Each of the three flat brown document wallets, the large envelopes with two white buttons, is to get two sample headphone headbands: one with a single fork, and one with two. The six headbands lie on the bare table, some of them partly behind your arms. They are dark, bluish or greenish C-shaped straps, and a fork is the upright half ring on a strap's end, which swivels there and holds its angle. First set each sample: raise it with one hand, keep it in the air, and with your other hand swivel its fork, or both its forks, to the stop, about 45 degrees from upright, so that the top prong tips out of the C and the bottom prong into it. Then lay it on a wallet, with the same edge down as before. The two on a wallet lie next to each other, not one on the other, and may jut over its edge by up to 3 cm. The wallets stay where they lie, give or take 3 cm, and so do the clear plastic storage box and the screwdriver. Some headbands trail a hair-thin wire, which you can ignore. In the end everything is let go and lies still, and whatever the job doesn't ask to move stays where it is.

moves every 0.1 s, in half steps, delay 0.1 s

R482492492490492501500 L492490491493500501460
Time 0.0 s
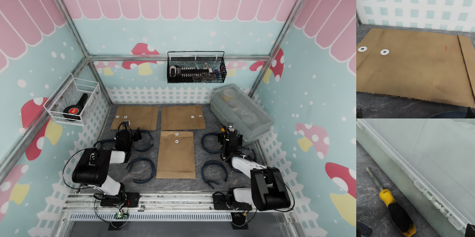C551 R583696380537539584593475472093 L421704391489534593599498512094

R464486486481486505500 L485482482487500502460
R447472479474480506500 L478470474482500504472
R436460480472476509500 L475462475479500504493
R430468469465474510500 L475468472474500506500
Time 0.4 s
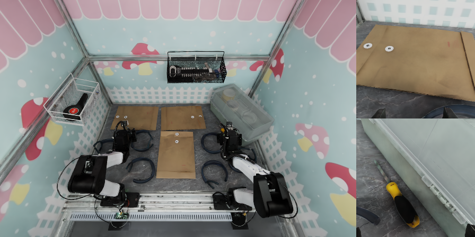C551 R579694378531546583594473480093 L419700389488538592599499513050

R431482459457472510500 L476478466469502506500
R429488451453472510500 L475486456465502505500
R428486445452472512500 L476486449463502504500
R425480441452472512500 L474486441462502506500
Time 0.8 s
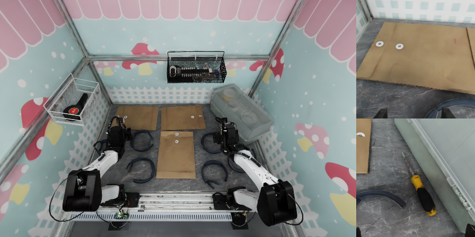C551 R569688375517561578597475498093 L414694384486548587599502514048

R427478438452472512500 L472484436462502506500
R429480434450472511500 L468492422458504506500
R428488432447472512500 L467496412455504507500
R433490432448472510500 L473512406455504507500
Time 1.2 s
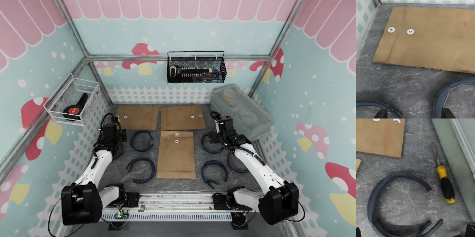C551 R557681370503575566597482516093 L409690376484560578599507515048

R442490437454476508500 L481524409458506506500
R452492443459480507500 L487530417460506505500
R468498454470488504500 L493520443472506505500
R474498460475490504500 L495510456479506504500
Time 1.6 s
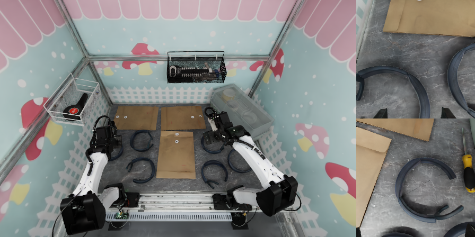C551 R549678364493586551595489531093 L405693364482574565598513513048

R477494464479492504500 L495502465485504503500
R475488472481492505500 L491498467489502503500
R477488476485492505500 L492496473491502504500
R481490477486492504500 L493496475492502502500
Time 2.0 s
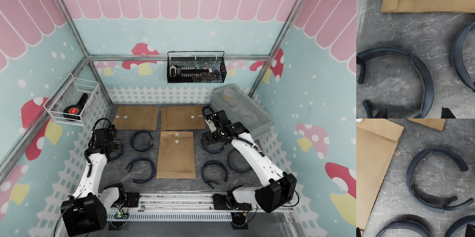C551 R546677360490590543593494536093 L404696358482580558598515510048

R482492478486494504500 L494496478492502502500
R480490482489494503500 L493496480494502503500
R480490482489494503500 L495494481495502502500
R482490483489494503500 L494492483496502502500
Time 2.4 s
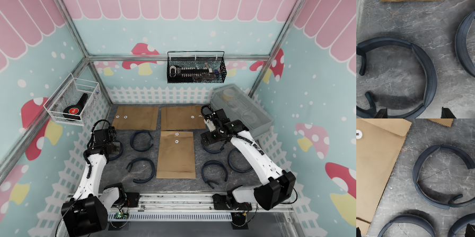C551 R544676358488591539592496538093 L403697355482582554598516509048

R487492486492496502500 L495492488
R491494488494498503500 L498492495
R493496489495498502500 L499490497
R492496491 L498490499
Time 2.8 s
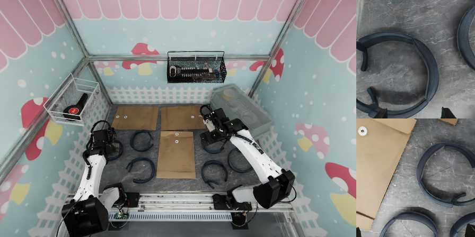C551 R543676358487592536592498540093 L403697353481583552598517508048

R493494492 L498490499
R492494493 L498490499
R494496494 L500490500
R496498495 L499490502
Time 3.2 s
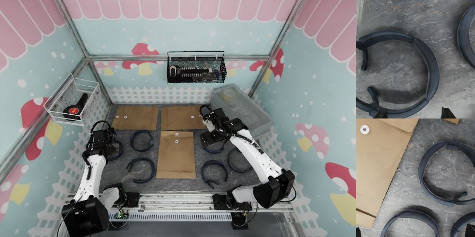C551 R542675357486592535591498540093 L403697353481583552598517508048

L499492502
hold
hold
hold
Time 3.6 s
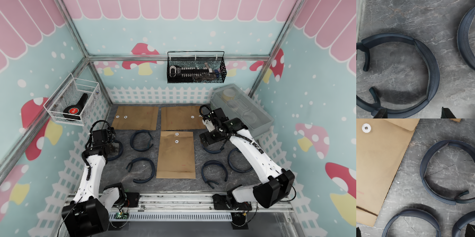C551 R542675356486593534592499540093 L402696353481583553598517508048

hold
L506518513
L512534523
L520560534
L524582539
L513566530502494501500
L502562529506492501500
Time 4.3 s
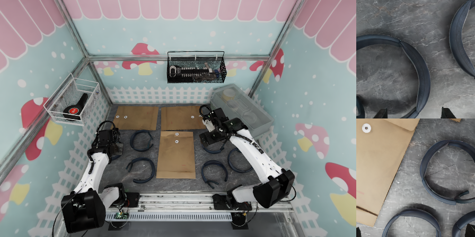C551 R542675356486593534592499540093 L406704356484585551599516504048

L495558529508490502500
L497568526506492501500
L499556518503494502500
L496542519506494501500
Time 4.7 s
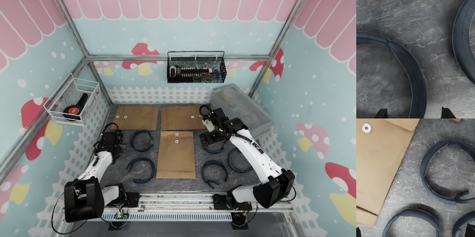C551 R542675356486593534592499540093 L407713359483585551599516505048

L495532520508494502500
L495536518505496503500
L494538510
L495534509
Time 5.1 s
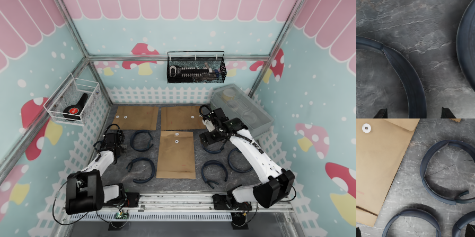C551 R542675356486593534592499540093 L406717362483584552598516506048

L496530507
L495530504
L496532502
L496532500
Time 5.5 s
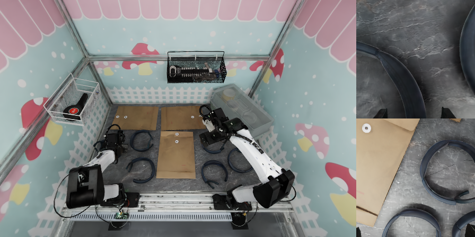C551 R542675356486593534592499540093 L406721364483583553598517507048

L499526497
L498520495
L499516493
L500518491
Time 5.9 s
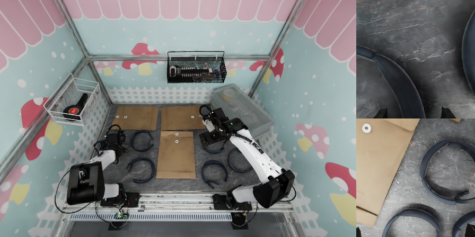C551 R542675356486593534592499540093 L406722365482582554598517507048

L500518488
L500518488
L499516490
L498510495
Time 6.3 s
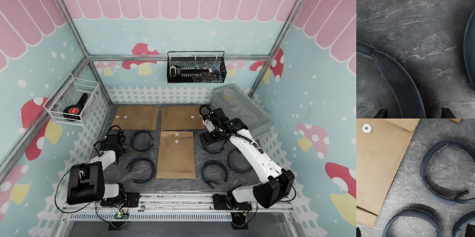C551 R542675356486593535592499540093 L406723364482583553598517507048

hold
hold
hold
hold
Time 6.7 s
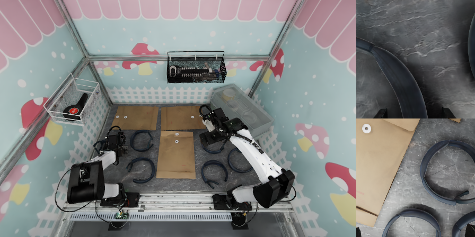C551 R542675356486593535592499540093 L405724364481583553598518508048

hold
hold
L500500500498500499460
L500500500498500499460
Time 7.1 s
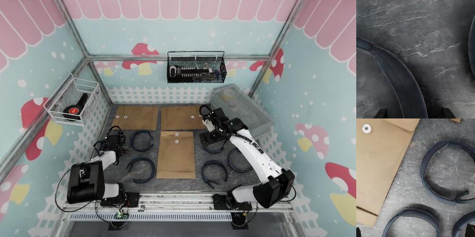C551 R542675356486593535592499540093 L405724364481583553598517508039

L500500500498500499472
L502500501500500500480
L502500501500500500480
L500500500500500500480
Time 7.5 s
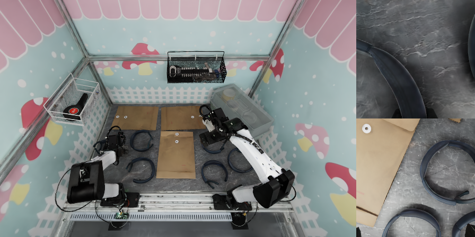C551 R542675356486593535592499540093 L405724364481583553598517508021

R495496513503498502477 L500472509503500499490
R490492526506494506477 L500444516506502501490
R484488539508492507487 L509418521508514502490
R483484546508488509500 L516396528510526503490
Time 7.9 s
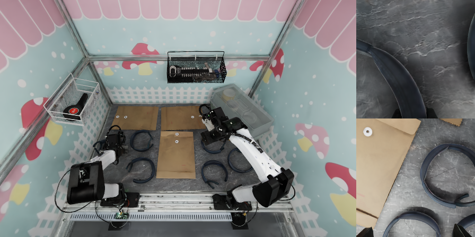C551 R540674358485592536591499541070 L405722364481583552598517508021

R488486537509490508500 L519414523507528504490
R484484544510488510500 L531432515502540505490
R479480553512486511500 L541448509498548508490
R472474569515482513500 L553446512500558509490
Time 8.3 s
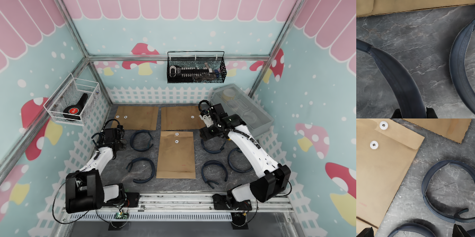C551 R538673363480590538589501545070 L406710368484580557598519500021

R471474575519480515500 L561434518505562507490
R468472576521478516500 L571432522508564507490
R468470576520478518500 L577434518508564507490
R476476555515484513500 L586438514508566507490
